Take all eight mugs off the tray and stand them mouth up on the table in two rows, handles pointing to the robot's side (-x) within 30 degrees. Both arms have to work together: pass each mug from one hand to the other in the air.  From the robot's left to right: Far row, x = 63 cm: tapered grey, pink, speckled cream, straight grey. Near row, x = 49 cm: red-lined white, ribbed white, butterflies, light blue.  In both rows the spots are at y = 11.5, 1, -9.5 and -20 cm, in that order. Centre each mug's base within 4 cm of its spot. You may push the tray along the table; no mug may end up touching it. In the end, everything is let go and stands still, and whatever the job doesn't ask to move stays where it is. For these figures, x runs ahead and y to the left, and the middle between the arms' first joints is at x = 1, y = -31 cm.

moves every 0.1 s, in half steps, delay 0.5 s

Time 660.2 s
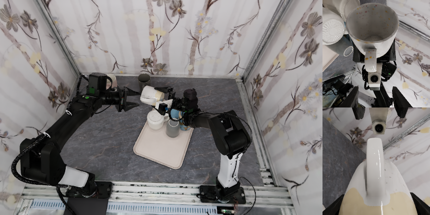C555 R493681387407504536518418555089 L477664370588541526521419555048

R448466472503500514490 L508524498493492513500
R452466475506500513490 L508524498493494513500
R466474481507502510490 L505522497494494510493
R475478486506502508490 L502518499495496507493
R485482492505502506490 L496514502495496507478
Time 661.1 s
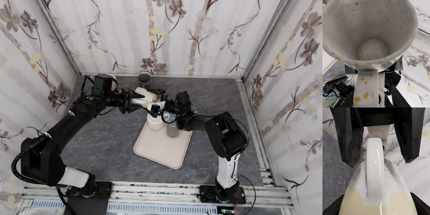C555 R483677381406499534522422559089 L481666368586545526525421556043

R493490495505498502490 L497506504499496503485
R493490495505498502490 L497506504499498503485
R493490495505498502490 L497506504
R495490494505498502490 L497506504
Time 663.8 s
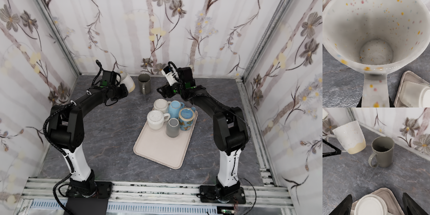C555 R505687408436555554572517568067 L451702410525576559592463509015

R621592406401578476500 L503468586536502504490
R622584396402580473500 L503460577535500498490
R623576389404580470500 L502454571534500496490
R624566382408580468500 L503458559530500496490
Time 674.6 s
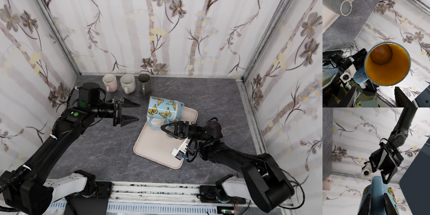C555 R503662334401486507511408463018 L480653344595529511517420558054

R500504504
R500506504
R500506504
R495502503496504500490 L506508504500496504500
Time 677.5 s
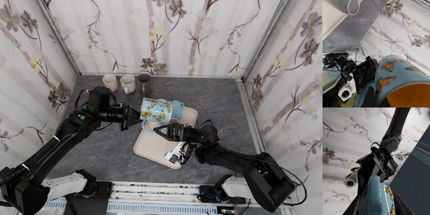C555 R499656329402479503518410460046 L486657340592537511525423558008

R567602540343494500500 L442546643503462559493
R553596556342498506500 L430550632503466564493
R542590571340502511500 L423550624502470566493
R531582583342504515500 L412552611499474570493
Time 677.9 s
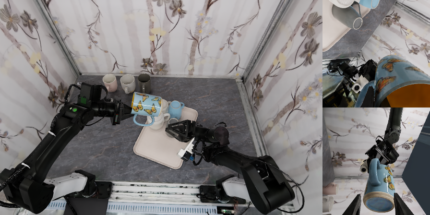C555 R513661334402481510518402491046 L477657352585548520527426562008

R527578594343508518500 L404556604497476573493
R522584598345510522514 L393562590494480577493
R522592601344514524514 L386564580488484580493
R521594599347518525521 L382562568487488581493
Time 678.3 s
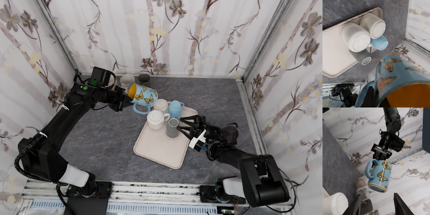C555 R522666342403486521521410537046 L470669370563572529535440572008

R522594597349520524514 L381560562484492580493
R521598590352520525521 L396552552488496569493
R518606585352522525514 L412544547491498558493
R516612577349524524507 L440540537498500537493
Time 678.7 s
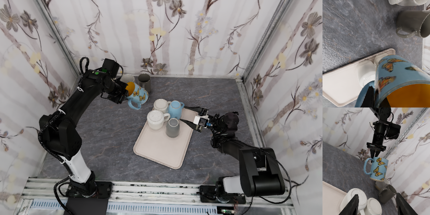C555 R526668358405493531531448580059 L456684387524593526546465582008

R514614569351524523500 L465540533504500521493
R513612561355526523500 L478532522507500510493
R509616554357526523500 L481530516505500506493
R506618544359528522500 L481528507502500508493
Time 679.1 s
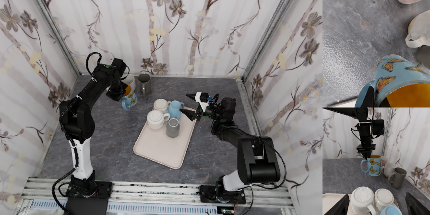C555 R529671375409501541541497591086 L445698396491598517551490585008

R500616536362528520500 L481524503499500507493
R498616523363528517500 L488520495496498504493
R494618514365528516500 L497516486492498502493
R490620503366530514500 L498512487493498504493
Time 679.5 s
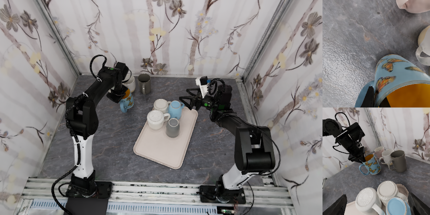C555 R530674389413514547548544576086 L442706398486598516552494585008

R492622493365532512500 L496512488493500504493
R494620483366534509500 L493510490493498504493
R496618475366536505500 L494510492495498503493
R499616462367538502500 L494510492495498503493
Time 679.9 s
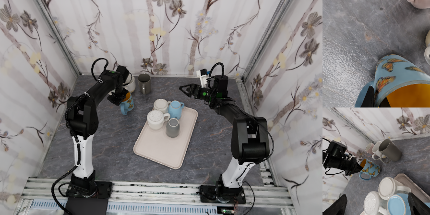C555 R531678399418527550551573545086 L442709397486598515552495585008

R501614453368540499500 L494510492495498503493
R503614438368542495500 L494510492495498503493
R504612428369544492500 L494510492495498503493
R506606414370544487500 L494510492495498503493
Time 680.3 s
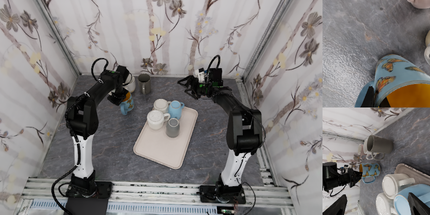C555 R529684407423545545549587496086 L442709397486598515552495585008

R507602402371544484500 L496510491495498503493
R509594393374544480500 L496510491495500503493
R510588386375544478500 L496510491495500503493
R511580385383542476500 L496510491495500503493
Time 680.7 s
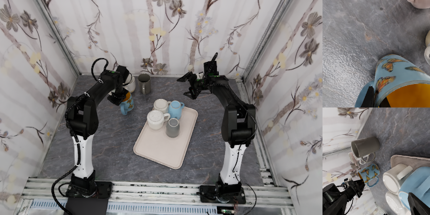C555 R529688410429560537545579458086 L442709397486598515552495585008

R513572384389540475500 L496510491495500503493
R508562400409530479500 L496510491495500503493
R503554420427522483500 L496510491495500503493
R504552428440514488500 L496510491495500503493
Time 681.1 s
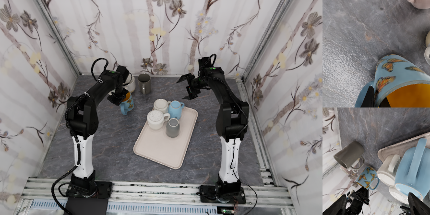C555 R528692406440577521535549420086 L442709397486598515552495585008

R505554430447510488500 L496508493
R509556428451508491500 L496508493
R507554434453506492500 L496508493
R505552435454504494500 L496508493
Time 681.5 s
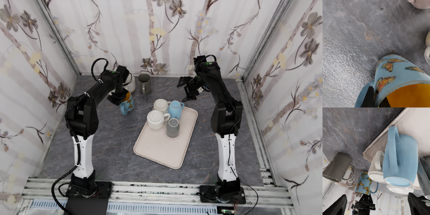C555 R528694403447585509525526407086 L442709397486598515552495585008

R505552435454504494500 L496508493
R505548439459502494500 L496508493
R505532448467502496500 L496508493
R504516458476502496500 L496508493
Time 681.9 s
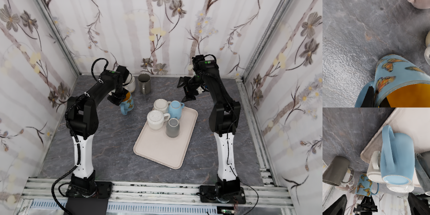C555 R528694402449586507523522405086 L442709397485598515552495585008

R504506469484500499500 L496508493
R503500479488500499500 L496508493
R502500486494500501500 L496508493
R499498494 L496508493
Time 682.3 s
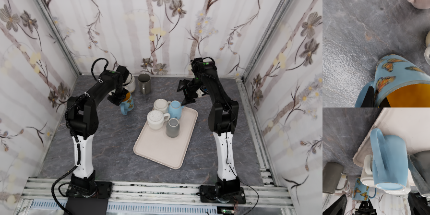C555 R528700398451587498522510403086 L442709397485598515552495585008

L496508493
R497494504 L496508493
R497492504 L498508492
R499494503 L498508492
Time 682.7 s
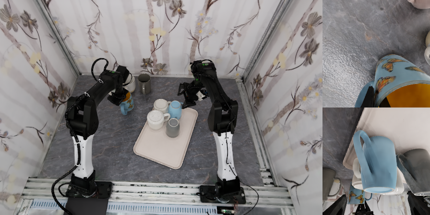C555 R529701395452587492522503402086 L442709397485598515552495585008

R499494503 L496508493
R499494503 L496508493
R500494504 L496508493
R500494504 L496508493
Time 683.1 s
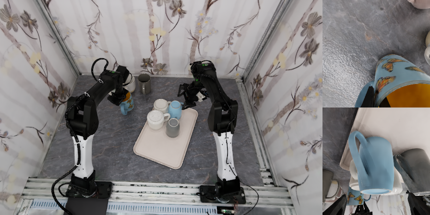C555 R529701394452587491522502402086 L442709397485598515552495585008

R502494504 L496508493
R501494502 L496508493
R501494502 L498508492
R501494502 L498508492
R500494500 L496508493
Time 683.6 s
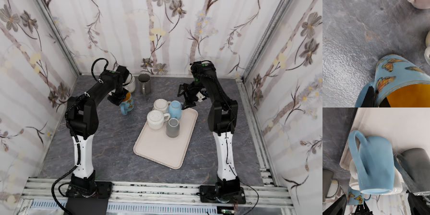C555 R528701394451587491522502402086 L442709397485598515552495585008

R489506510504500500500 L504484509505500497493
R477520521507500501500 L514460524517502494493
R466536517507502501500 L514462524517502494529
R459550512 L512462523515502495529
R462550501 L511462521515502495521
R470534502504500500500 L510462520515500495500
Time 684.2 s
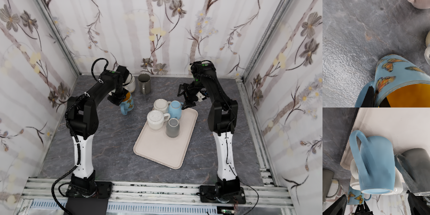C555 R528701394451587491522503402086 L442709397485598515552495585008

R479522499503500501500 L510456515513500494500
R486512498 L510448511511500495500
R491500500502500499500 L512438505509502496500
R494496496 L515430504509502496500
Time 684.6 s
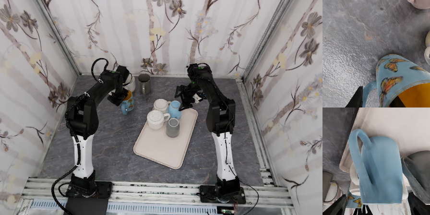C555 R524707395451587492522503403086 L442709397485598515552495585035

R496492496500500500460 L519422502509504496500
R498492492497500499460 L521418498509504496500
R496464491498500501460 L530408505514510488500
R495436489498500505460 L538402512519514484500
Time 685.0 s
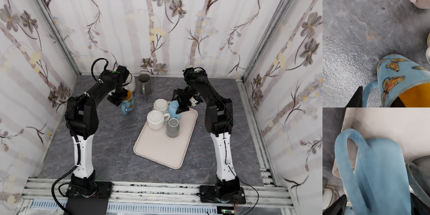C555 R521713394451587491523503403086 L442708396485598513551496586036

R499414489499500507460 L555406524529528474500
R504402491501498506490 L571408534539542467500
R510370497516494514490 L576406531545548464505
R515340504532490520490 L577394533549550464505
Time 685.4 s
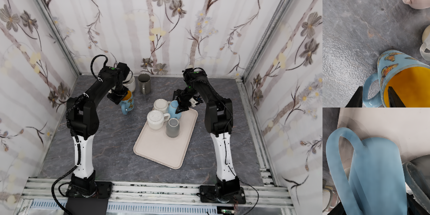C555 R521712393451587490523502403074 L444702396485598513552497585036

R503332528563472527490 L576388531552548465507
R488318551594454531490 L574386528555548466505
R467328559608440528490 L572386522553548467507
R455344563615434523490 L571384520555550468505
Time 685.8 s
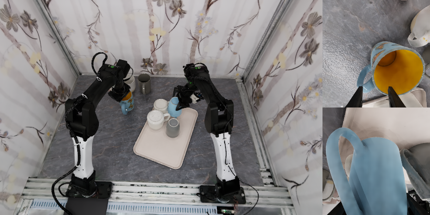C555 R521700393451587492523504403074 L450697396496598518561488578038

R448360562616432518490 L570378519558550469508
R446366561619432514490 L569376512559550470505
R444366557622434511490 L567372509562550471500
R439362553628434510490 L566370507562550471500
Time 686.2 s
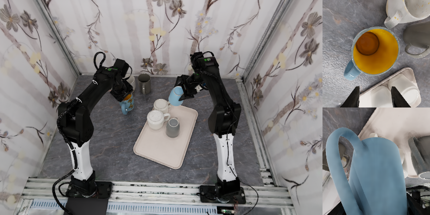C555 R523683397443582507532530410074 L456693396511595528571473565045

R437358545631434508490 L564370502564548472500
R437352536635436506490 L563368500565548474500
R441350530639440504490 L561366492568548475500
R446350522640444503490 L560362490568548475500
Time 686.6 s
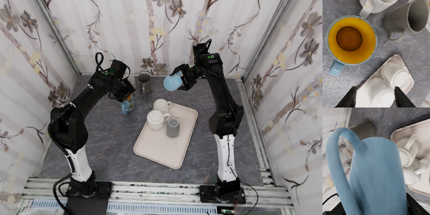C555 R518669406433570525552569449074 L463687394529588537578456544054

R453354513642448502490 L555362486571548476500
R458354505644450502490 L554360482571548476500
R464364496643454500490 L551362477572548478500
R468372489643458500490 L551360472573548477500
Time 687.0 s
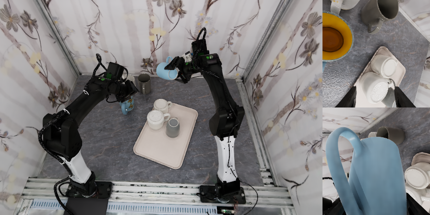C555 R511660411424555534559580502074 L469682391543579543580444522054

R470386479642462498490 L546364468574546478500
R471394474642464498490 L544366462574546478500
R474402466641466496490 L540370460575544480500
R478406462641468496490 L538370456575544480500
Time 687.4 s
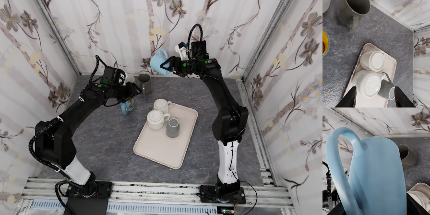C555 R507655412418542539557569545074 L473677388555570546578438501054

R483414453640472497490 L534374452575544480500
R485418447640474499490 L532374448575542480500
R488426437640476499490 L529378445576542482500
R490430431640478499490 L527380442578540481500
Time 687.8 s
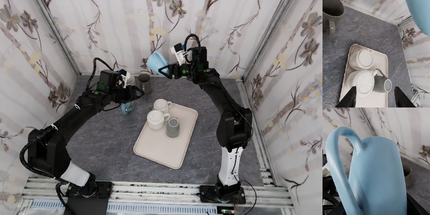C555 R504654409413528540548537579074 L477672382567558547573435477054

R494434420640482499490 L523384439576540482500
R497436414639484500490 L522388437574538483500
R503442407637486501490 L519392439572536484500
R504446402632488501490 L517398440570532483500
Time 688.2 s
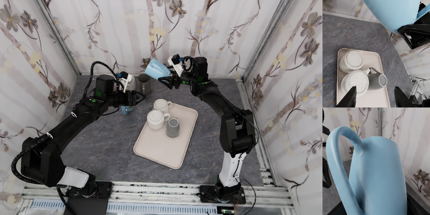C555 R503659402408513537535489593074 L479668375577545544563439452054

R506456405620492503490 L513404446563528484500
R508462409607494504490 L512408452560526486500
R507470429581496504490 L507414456554522487500
R506478445555498504490 L505422457549520487500
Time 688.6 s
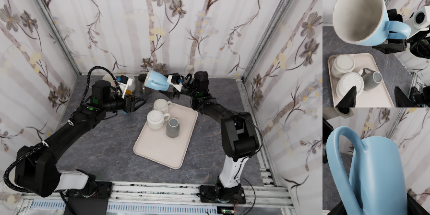C555 R503664393405503532526452583074 L481665369584536541555446436054

R504464469541500506490 L504422464543516487500
R503454483535500507490 L506420472541514488500
R500448491530502507490 L505416479539512489500
R499450494529502508490 L506418481538510487500
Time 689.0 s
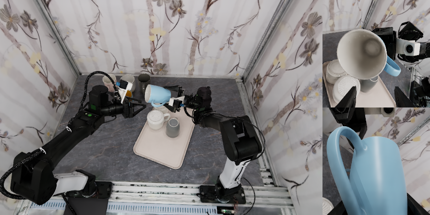C555 R504670379403495524519422560074 L482664363588529537547453425054

R500452496526502507490 L506418481537510488500
R500454496524502508490 L504418482537510488500
R501458497521502507490 L505428484533510490500
R499466498516502505490 L504446491525506492500
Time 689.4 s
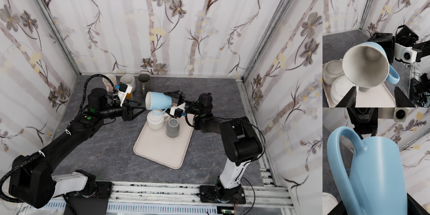C555 R504672374403494522517416552074 L482664361589527535544456422054

R501476502511502504490 L504466498515504495500
R500486504506502504490 L502478504508500498500
R501492506 L501486502
R499496507 L499494503
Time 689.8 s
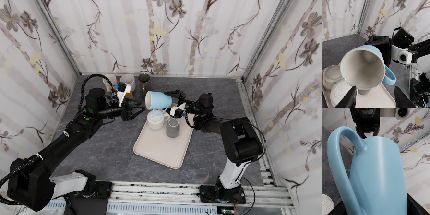C555 R504670374403492521518414548074 L482660359591523535542461418054

R500500509
R500504509 L499504503
R501506506 L499504503
R500508504 L499504503
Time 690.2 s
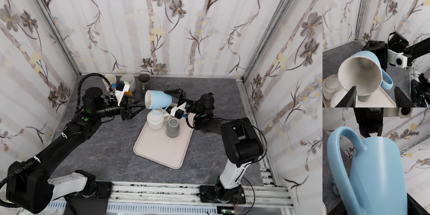C555 R504666373403488520519411542074 L483654358592517534538468413054

R500508504 L499504503
R500508504 L498504501
R499508503 L498504501
R499508503
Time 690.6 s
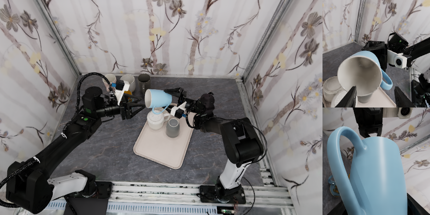C555 R504665373403488520520411540074 L483653358592517534538468413054

R499508503
R499508503
R500506500
hold
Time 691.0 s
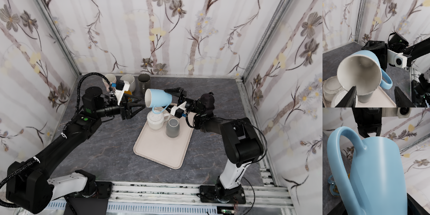C555 R504665374403487521520411541074 L483654358592517535538468414054

hold
hold
R492498502500504500490 L503508501498498501500
R482496504501508502490 L506516504496494504500
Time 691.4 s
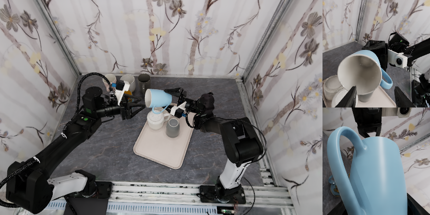C555 R504665374403488521520411542074 L483654359592518535539467414054

R468496498501508502490 L512518501494494505500
R457496490503506501490 L517520498494494505500
R456496484503504501490 L516516496494494505500
R459496480504500500490 L514514497495494503500
R470494484 L509512500495496503483
R479492484507498501490 L506508499496498502483
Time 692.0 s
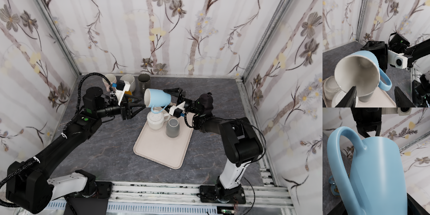C555 R502666374403488523521412543074 L483655359591518536540467414054

R490490489507500501490 L504508498496498500471
R496490493507500501490 L504506498497500499480
R500490496507500501490 L502504499497500499473
R500492496507500501490 L504502494497504499482
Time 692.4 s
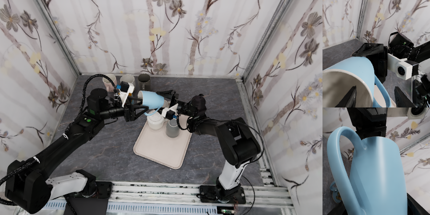C555 R495667371403488523521413545074 L486656358591521537542467415050

R502494499507502501490 L508502489499506498493
R502494499 L507502492500504500493
R502494499 L505502493500504500493
R502494499 L505502493
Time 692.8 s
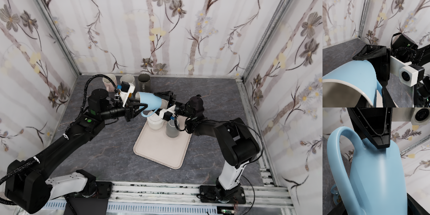C555 R493666369403488521521413544074 L486657359589522539545466417008

R502494499 L505502493
R499518498496500496514 L507470492513506494493
R496540497487496493514 L510440488523510488493
R518542491483494493513 L492444488524512490493
R540546482479490493500 L470446497523510493493
R559562488454496494500 L446466531517498503493
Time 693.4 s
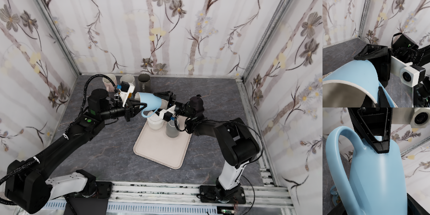C555 R492666369403487521521413544074 L486657358589522539545466417008

R572570497433502496500 L431486559509490513493
R538566512409514497500 L451504598504480530493
R502570526386522497500 L471524629498474546493
R482578527378528494500 L493546633495478556493
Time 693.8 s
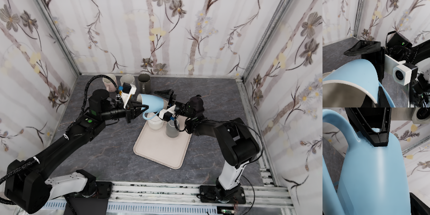C555 R494667370403487523521412543086 L487656355592521533538466414008

R480584523377532492500 L497560624494482564493
R492594511381536490500 L495574606492490569493
R502600499382540488500 L488582596489494572493
R513606485385544486500 L476594581488500575493
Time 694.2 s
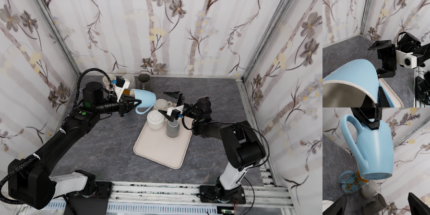C555 R503671373406493533526424560086 L480657365588530537546467417008

R520606472391548483500 L467606568486506579493
R531604460396552480500 L459614547484512580493
R539600449402554478500 L454618534480518581493
R553592440410558476500 L451616522481522579493
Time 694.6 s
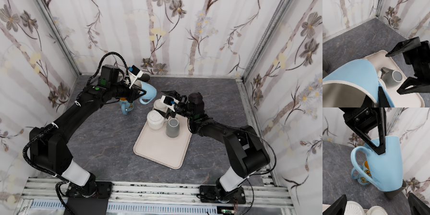C555 R499676377413513547538458583086 L483666383573557538559477422007

R562586431415560473500 L450612516481524574493
R576580419422564470507 L455600513486520561493
R586574412429566466507 L463586516490516547493
R594562406439566463500 L474568520498508528493
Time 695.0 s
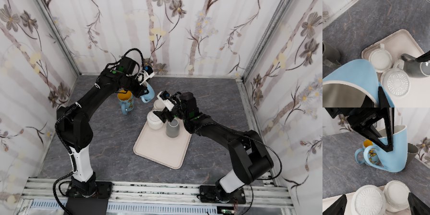C555 R501687375430545555560495580086 L484684395546585527559494420007

R600552405447564462500 L481554525505502511493
R587542418461556466500 L480538519507498505493
R576536433470546471500 L479532517506496504493
R547536456478530482500 L478518513504496504493
